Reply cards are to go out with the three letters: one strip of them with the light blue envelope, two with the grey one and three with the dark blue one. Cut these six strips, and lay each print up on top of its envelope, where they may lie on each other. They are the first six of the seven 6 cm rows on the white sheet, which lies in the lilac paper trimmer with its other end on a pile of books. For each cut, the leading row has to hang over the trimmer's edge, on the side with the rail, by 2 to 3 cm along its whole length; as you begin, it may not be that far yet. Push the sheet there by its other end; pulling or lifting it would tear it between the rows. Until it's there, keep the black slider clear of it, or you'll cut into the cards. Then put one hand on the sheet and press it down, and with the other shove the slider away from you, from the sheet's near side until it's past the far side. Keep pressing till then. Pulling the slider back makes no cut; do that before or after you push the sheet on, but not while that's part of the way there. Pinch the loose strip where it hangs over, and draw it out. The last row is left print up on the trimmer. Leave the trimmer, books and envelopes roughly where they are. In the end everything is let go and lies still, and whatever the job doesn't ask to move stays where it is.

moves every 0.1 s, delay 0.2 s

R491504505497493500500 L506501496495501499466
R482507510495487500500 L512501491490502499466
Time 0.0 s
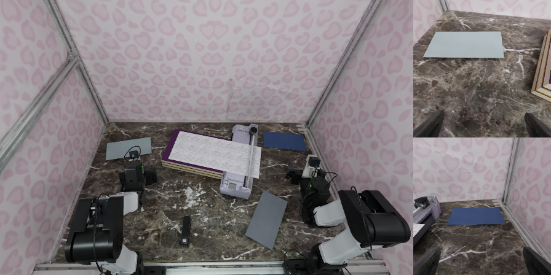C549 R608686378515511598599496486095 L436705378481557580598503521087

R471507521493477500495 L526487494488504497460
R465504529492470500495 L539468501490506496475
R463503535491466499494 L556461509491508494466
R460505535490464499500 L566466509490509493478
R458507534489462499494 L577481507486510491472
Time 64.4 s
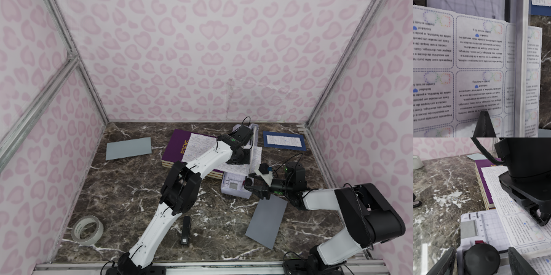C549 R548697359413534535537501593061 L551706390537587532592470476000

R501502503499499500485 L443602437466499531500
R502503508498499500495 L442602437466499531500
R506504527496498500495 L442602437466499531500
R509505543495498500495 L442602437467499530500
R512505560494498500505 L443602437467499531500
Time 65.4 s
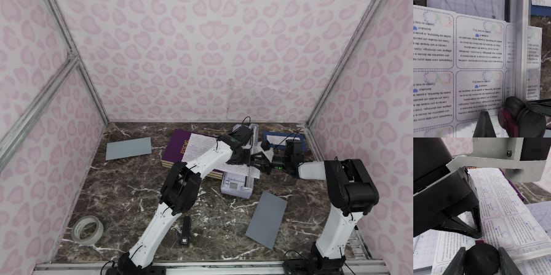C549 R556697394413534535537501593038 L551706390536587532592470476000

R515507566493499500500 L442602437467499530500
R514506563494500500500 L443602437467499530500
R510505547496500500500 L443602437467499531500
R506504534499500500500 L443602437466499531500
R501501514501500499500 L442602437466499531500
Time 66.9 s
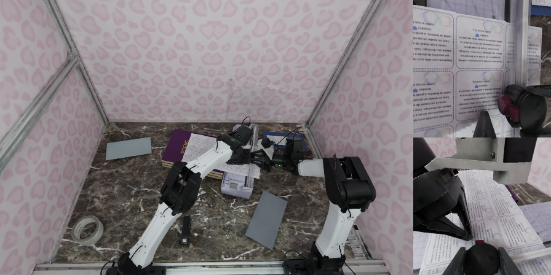C549 R553697379412533535537501593038 L551706390537587532592470476000

R488501447499501499500 L442602437467499530500
R493501471498500499523 L442602437467499530500
R497502482496499500523 L443602437467499531500
R505497487495498501513 L443602437466499531500
R513490488494498502500 L442602437466499531500
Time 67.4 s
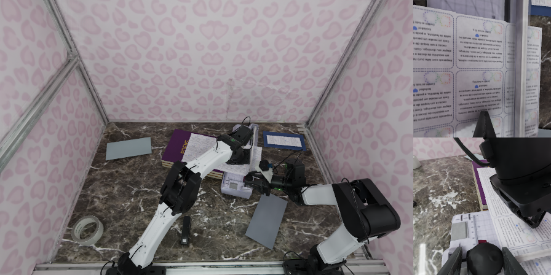C549 R549698362412535533536502593060 L551706390537587532592470476000

R522482493490499507500 L442602437466499531500
R529477500486500513500 L442602437467499531500
R531482515476502521493 L443602437467499531500
R530488525466503527493 L442602437467499530500
R530498532458504531492 L442602437467499530500
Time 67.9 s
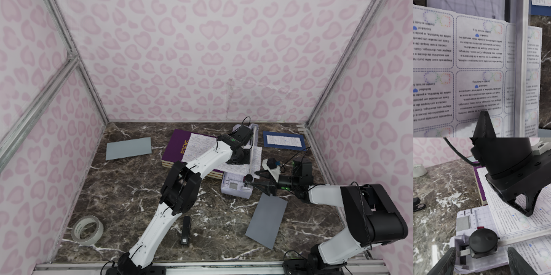C549 R558693364411530533539517591057 L551706390537587532592470476000

R530500534454505533495 L443602437467499531500
R531496535455506534494 L443602437466499531500
R531493537457507533500 L442602437466499531500
R527496538456508532500 L442602437466499531500
R522500538455509532500 L443602437467499531500
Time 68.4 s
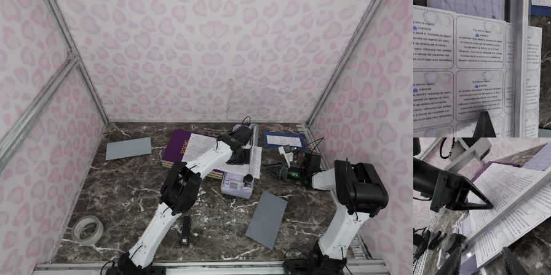C549 R572698381407510534528580553046 L551706390537587532592470476000

R509507538457508528489 L443602437467499530500
R500514539458508526489 L442602437467499530500
R488512531467506519489 L442602437467499531500
R478506521477504513495 L443602437466499531500
R475496510489502507500 L443602437466499531500
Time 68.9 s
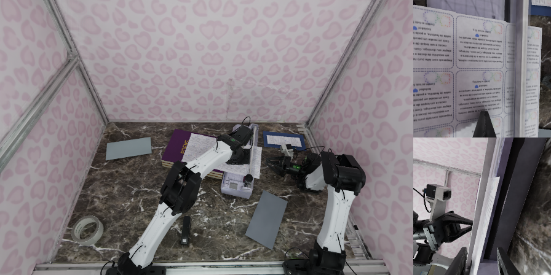C549 R575706394408502539505600508033 L551706390537587532592470476000

R480495507496501504500 L442602437466499531500
R492498506499503502500 L442602437467499530500
R499500506500503501500 L442602437467499530500
R502499506501503500500 L443602437467499530500
R502499505502503500500 L443602437466499531500
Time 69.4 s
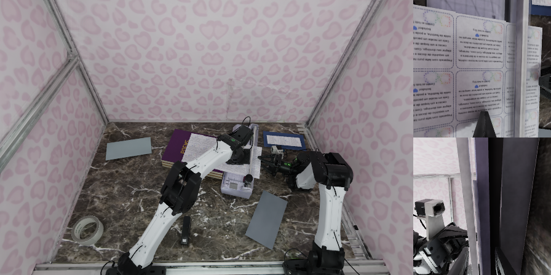C549 R567706395407500537499600497031 L551706390537587532592470476000

R502499505502503500500 L443602437466499531500
R502499505502503500500 L442602437466499531500
R501500504 L442602437467499530500
R501500503 L442602437467499530500
L443602437467499530500
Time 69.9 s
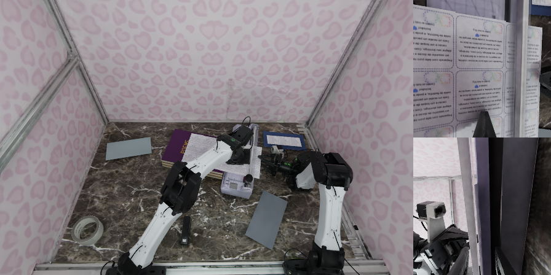C549 R568705396408500539499600498031 L551706390536587532592470476000

L443602437467499531500
L442602437466499531500
L442602437466499531500
L443602437466499531500
R500501499500499500470 L442602437467499531500
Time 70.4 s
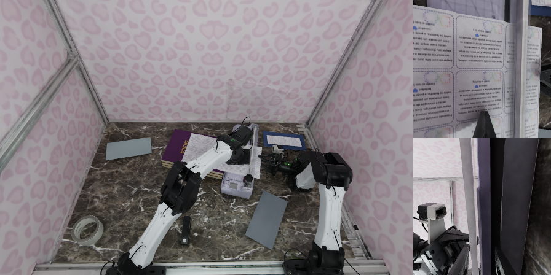C549 R568705396408500540499600499031 L551706390537587532592470476000

R500501499500499500470 L443602437467499530500
R502502499500499500488 L443602437467499530500
R504504498 L443602437467499530500
R514504496 L443602437467499531500
R523504494 L443602437467499531500
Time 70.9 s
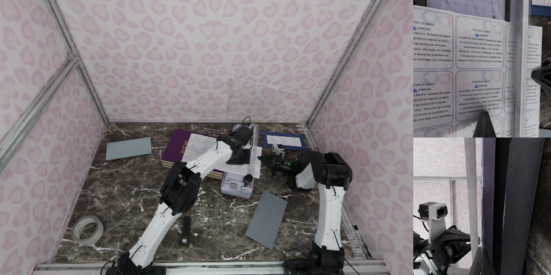C549 R568705396408499540499600501001 L551706390537587532592470476000

R537501492497501499500 L460576456476499522500
R546499490497503499500 L476550475485499513500
R546488495493510498500 L486530485491500508500
R545478500490516497500 L494513494497500503500
R539461516488525495500 L498495499500500500500
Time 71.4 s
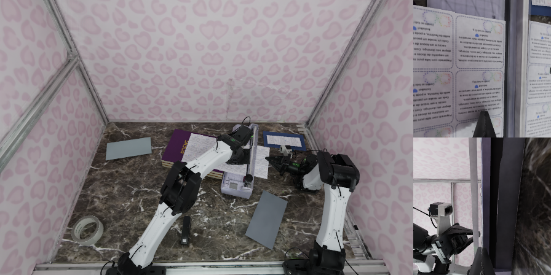C549 R583706395412502547499600495001 L551706390537587532592470476000

R536453530486532493500 L502478503504500497500
R535465539480539492500 L502458503507500494500
R537482542475543492500 L503438505510500491500
R539500544472545491500 L495437510511500493540
R539507545472546489500 L488441516512500495540
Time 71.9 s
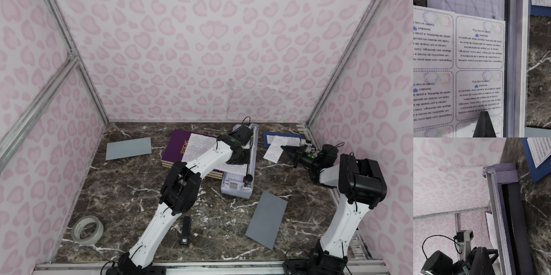C549 R596689406434515574502598481001 L551705390537587532592470476000

R541510542473547487500 L466455528512500501528
R544510540474548485500 L447468539512500506500
R546509537476547482500 L424473547513501511500
R548515534477547480500 L410472550514501515500
R544534523478540482500 L403471545514503517500
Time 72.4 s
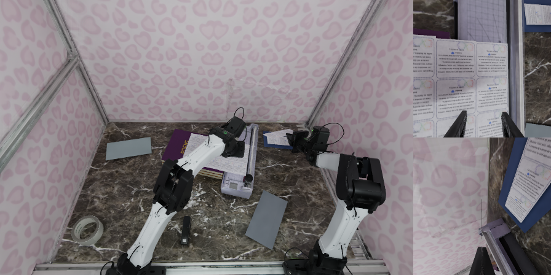C549 R608688429489545588499589454001 L534697401532586539594476474042

R539548510479534484500 L402470539513505519500
R529552498485523489500 L412471528510503517500
R521546495491515493500 L422473521508501514500
R512531493495508496500 L444484513504499509500
R507520495498505497500 L461495508502499506500
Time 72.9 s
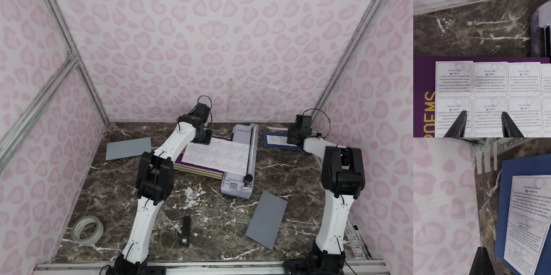C549 R618704435523560576494579439001 L497697415515589544597496475042

R504511495499503498500 L480506503500500504500
R502508496 L490516501498500504500
R501507496 L496520497496500503500
R501506496 L496524494494500504500
R500506496 L495523492493500504500
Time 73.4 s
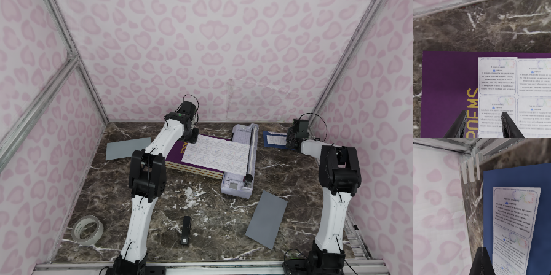C549 R619707435525560576494579439001 L489700416511591541597499476042

R500506495 L495520491494500503500
R500505496 L495517491495500503500
R500503498 L496516491495500503500
L494524485491500504500
L492533479488500505500
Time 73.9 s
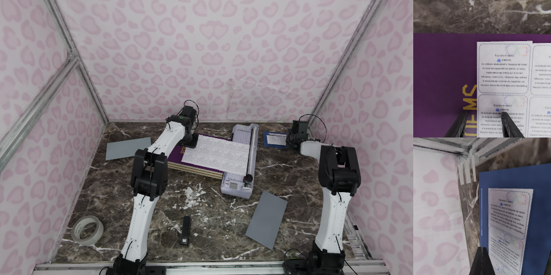C549 R619709434526561575494578438001 L488707413509593534597500476042

L492532479488500505500
L493531480488500504500
L493531480488500504500
L493531480488500504500
L493531480489500504500
L493531480489500504500
L493531480488500505500
L493531480488500504500
R499501500 L493531480488500504500
L493531480489500504500
R499503500 L494531480488501504500
R499505500 L493531480488501504500
R499503498500500500520 L493531480488500505500
R499502495499500500520 L493531480489500505500
R498492486500500500518 L494531480489501504500
R497481477 L493531480488500504500
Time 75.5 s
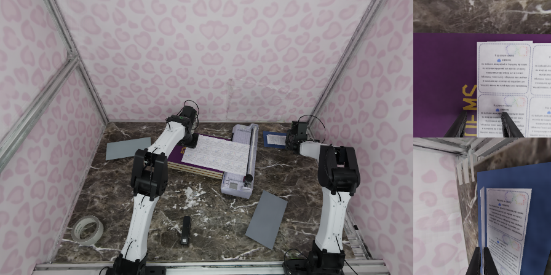C549 R619711433527562574494578437020 L488707413509593534597500476042

R492463469504497499509 L493531480488500504500
R489438469510495497507 L493531480489500504500
R481420476518487493510 L493531480489500504500
R474418481522481490506 L494531480488501504500
R466429481524472485508 L493531480488501504500
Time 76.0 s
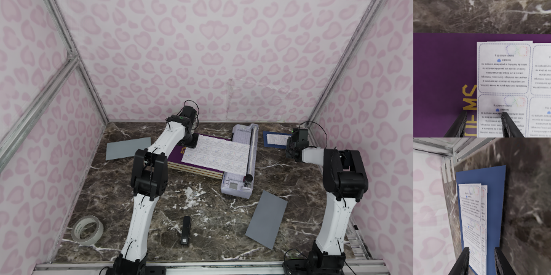C549 R616706419525562574497577436032 L488707413509593534597500476042

R460439479525467481505 L493531480488501505500
R456452474526461476507 L494531480488501505500
R452456472528456473505 L494531480488501505500
R450461468530453471508 L493531480489500504500
R449462466531452470505 L493531480489500504500
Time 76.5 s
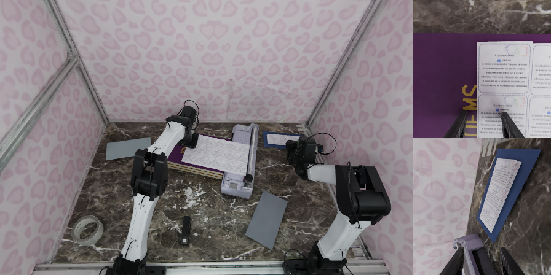C549 R603695406503543590533585458044 L488707413509593534597500476042

R450465464531452470507 L493531480488500504500
R451466462532451470505 L493531480488500504500
R454470460531452471508 L493531480488500504500
R456476457530452472505 L493531480488501505500
R456481454528452473507 L494531480488501504500
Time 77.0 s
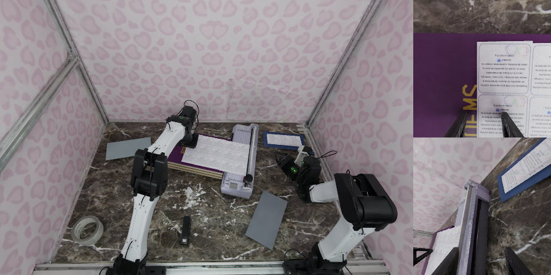C549 R585696390461528588568573506056 L488707413509593534597500476042

R457485452526452474505 L493531480488500504500
R458489450524452475507 L493531480488500504500
R460495447521453476505 L494531480488501505500
R461496450522455475506 L494531480488501504500
R463492455524457475500 L493531480488500504500
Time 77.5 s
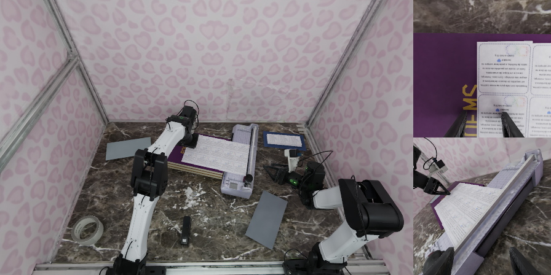C549 R570695373425528560566539564067 L488707413509593534597500476042

R461489470527464478500 L493531480488500504500
R462490482527471482500 L494531480488501505500
R464498491520481489490 L494531480488501505500
R468503500514489495490 L493531480488500504500
R478509502507494498494 L493531480488500504500
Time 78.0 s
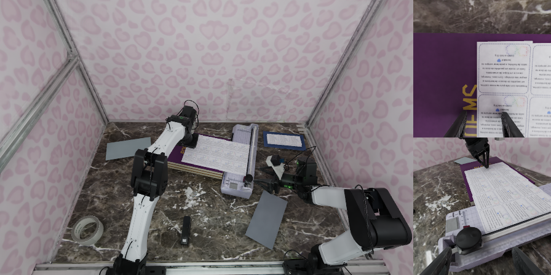C549 R556693364414534538543506590066 L488707413509593534597500476042

R485509502503497500500 L493531480488500505500
R493500502502498501500 L494531480488501504500
R496495501 L493531480488500504500
R498496499 L493531480488500504500
R498496499 L493531480488501505500
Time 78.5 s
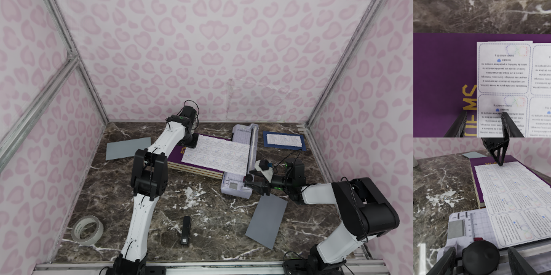C549 R550698364413535535538501592061 L488707413509593534597500476042

R498496499 L494531480488501504500
R498496499 L493531480488500504500
R498496499 L493531480488500505500
R499496500 L494531480488501505500
R499496500 L493531480488500504500
R499497500 L493531480488500504500
R499497499 L493531480488500505500
R499498498 L494531480488501505500
R500498499 L493531480488500504500
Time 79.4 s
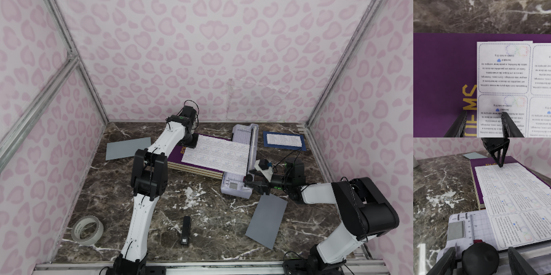C549 R550698364413535535538501593061 L488707413509593534597500476042

L493531480488500504500
L493531480488500505500
L493531480488500504500
R500498501 L493531480488500504500
R500498501 L493531480488500505500
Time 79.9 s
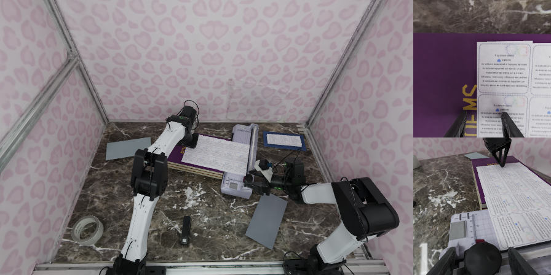C549 R549698364413535534537502593061 L488707413509593534597500476042

L494531480488501505500
L493531480488500504500
L493531480488500504500
L493531480488500505500
L493531480488501505500
L493531480488500504500
R500500500501500500472 L493531480488500504500
R500499500501500500472 L493531480488500504500
R500499500501500500485 L493531480488500504500
R500499499501500500495 L493531480488501505500
R498499497501500500495 L494531480489501504500
R497499494501500500495 L494531480488501504500
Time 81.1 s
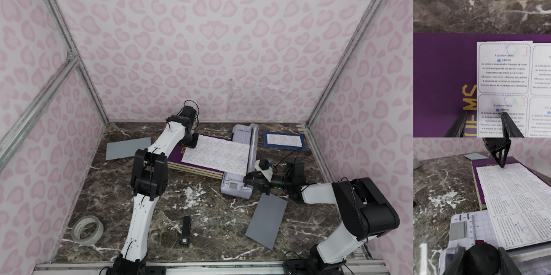C549 R549698364413535534537502593038 L488707413509593534597500476042

R495499491501500500505 L493531480488500504500
R494499488 L493531480488500505500
R495499490 L494531480488501505500
R496499493 L493531480488501504500
R497499496 L493531480489500504500
R497499496 L493531480488500504500
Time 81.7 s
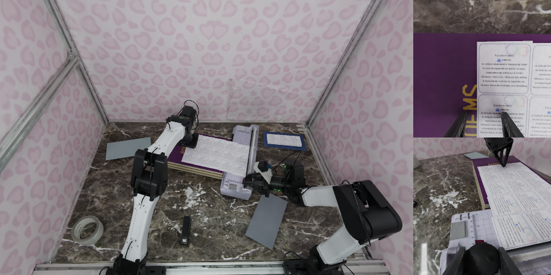C549 R548698362413536535538502592038 L488707413509593534597500476042

R497499496 L494531480488501505500
R498499497 L493531480488500505500
R498499498 L493531480488500504500
R499499498 L493531480489500504500
R499499498 L493531480489500504500
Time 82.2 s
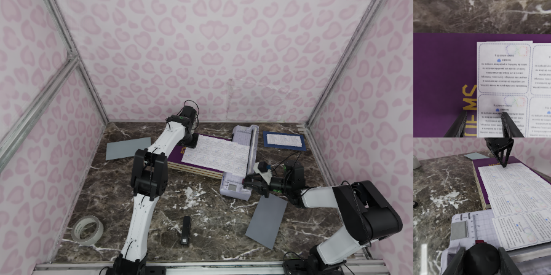C549 R548698361413535535538502592038 L488707413509593534597500476042

R499499498 L493531480488500505500
L493531480488500505500
L493531480488500504500
L493531480488500504500
L493531480488500504500
L493531480488501505500
L493531480488500504500
R499499501 L493531480488500504500
R500499502 L493531480488500505500
R500499504 L494531480488501504500
R500499505 L493531480488501504500
R500499507 L493531480488500504500
R500499508 L494531480488501505500
R500499508 L494531480489501505500
R500499508 L493531480488500504500
R500499508 L493531480488500504500
R501499508 L493531480488500504500
R501499507 L494531480488501505500
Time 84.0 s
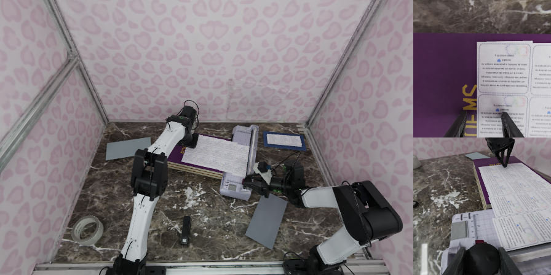C549 R548698361413535535538502593038 L488707413509593534597500476042

R501499505 L493531480488501504500
R500499503 L493531480488500504500
R501499503 L493531480488500504500
R500499502 L494531480488501505500
R500499502 L494531480488501504500
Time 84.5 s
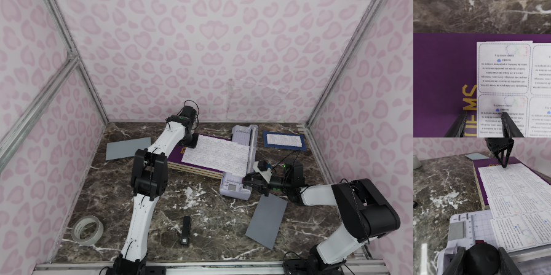C549 R548698363413535534537502593038 L488707413509593534597500476042

L493531480488500504500
L493531480488500504500
L494531480488501505500
R501497501 L494531480488501505500
R502496501 L493531480489500504500
R502496500 L493531480488500504500
R501496500 L493531480488500505500
R500496499 L493531480488500505500
R500496499 L493531480488500504500
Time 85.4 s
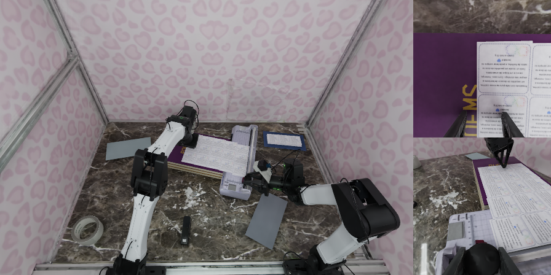C549 R548698363413535534537502593038 L488707413509593534597500476042

R500496499 L493531480488500504500
R500496499 L493531480488500504500
R500496499 L493531480488500504500
R501497499 L493531480488500504500
R501497500 L493531480488501505500
R500497500 L494531480488501504500
R500497500 L494531480488501504500
R500497500 L493531480488500504500
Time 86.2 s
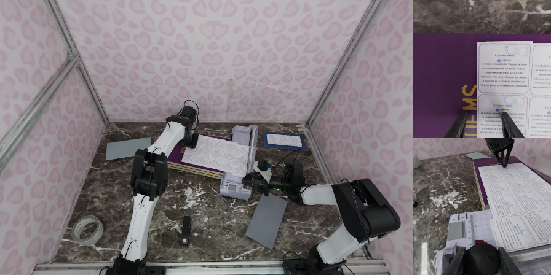C549 R548698363413535534537502593038 L488707413509593534597500476042

R500497502 L494531480488501505500
R501497503 L494531480489501505500
R501497504 L493531480488500504500
R501497505 L492531480488500504500
R501497504 L493531480488500504500
R501497504 L494531480488501504500
R501497504 L494531480488501504500
R501497504 L494531480488501505500
R501497504 L494531480489501505500
R500498504 L493531480488500504500
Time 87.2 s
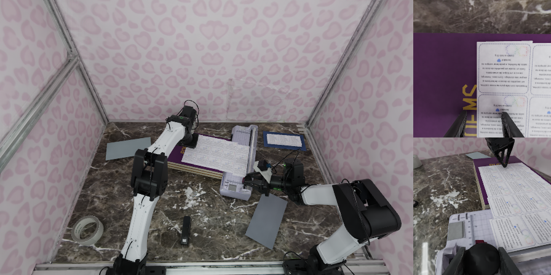C549 R548697363413536533537502593038 L488707413509593534597500476042

R500498504 L493531480488500504500
R500499503 L493531480488500504500
R500499503 L494531480488501505500
R500500503 L493531480488501505500
R500502503 L493531480488500504500
R500502504 L493531480488500504500
R501502505 L493531480488500504500
R501502505 L494531480488501504500
R501502505 L494531480489501504500
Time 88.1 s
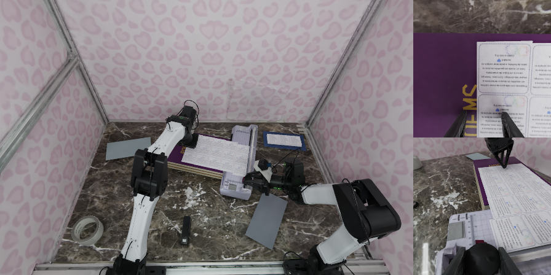C549 R548697363412535533536503593038 L488707413509593534597500476042

R501502504 L494531480488501505500
R500502503 L493531480488500505500
R500503503 L493531480489500504500
R500502502 L493531480488500504500
R500502502 L493531480488500505500
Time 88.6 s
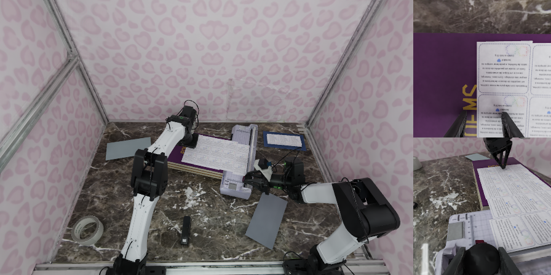C549 R549697364412535533537503593038 L488707413509593534597500476042

R500502501 L493531480488500505500
L493531480488500504500
L493531480488500504500
L493531480488500504500
L493531480488500505500
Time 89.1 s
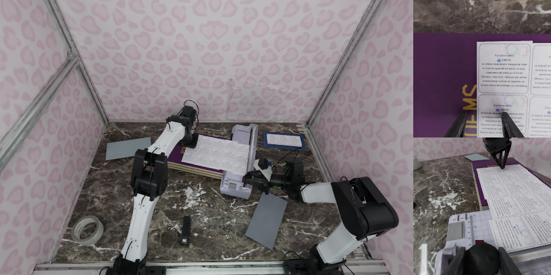C549 R549697365412534534537502593038 L488707413509593534597500476042

R500502500 L493531480488500505500
R500504499 L493531480488500504500
R500505499 L493531480488500504500
R500506499 L493531480488500504500
R500505498 L494531480489501504500
R500505497 L493531480488501505500
R500505497 L493531480488500504500
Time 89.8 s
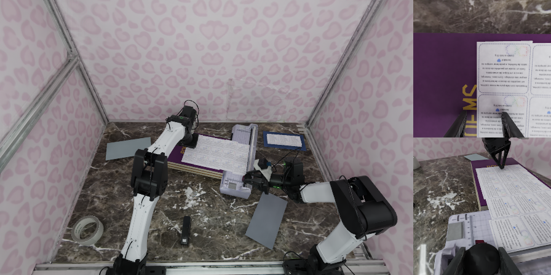C549 R548698365412534534537502593038 L488707413509593534597500476042

R500505497 L493531480488500504500
R500505497 L493531480489500504500
R500505497 L494531480489501504500
R501505497 L494531480488501504500
R501505497 L494531480488501504500
R501505497 L493531480488500505500
R501504497 L493531480489501505500
R501504497 L493531480488500504500
R501504497 L493531480488500504500
R501504497 L493531480488500505500
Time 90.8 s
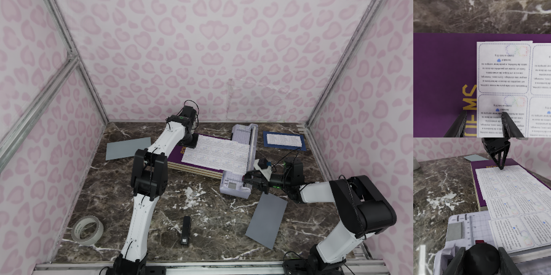C549 R548697365412533534537501593038 L488707413509593534597500476042

R501504497 L493531480488501505500
R501504498 L493531480488500504500
R501504498 L493531480489500504500
R501504498 L493531480488500505500
R501504498 L493531480488500505500
